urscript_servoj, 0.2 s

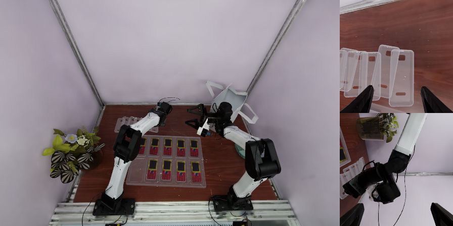R joints 9 96 60 38 -78 -88, 363 -82 291, 5 100 -1, 2 1 100, 94. L joints -29 129 106 -42 -28 -19, 497 110 88, 55 22 -80, 0 -96 -26, 69. Camera -127 56 903, 65 -5 -76, -4 -100 3
servoj([0.1602, 1.6822, 1.0512, 0.6578, -1.3691, -1.5351]) # right
rq_move(1) # right
servoj([-0.5084, 2.2508, 1.8564, -0.7372, -0.4818, -0.3281]) # left
rq_move(69) # left

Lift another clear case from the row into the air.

servoj([-0.5040, 2.2633, 1.8311, -0.6784, -0.4965, -0.3092]) # left
rq_move(67) # left
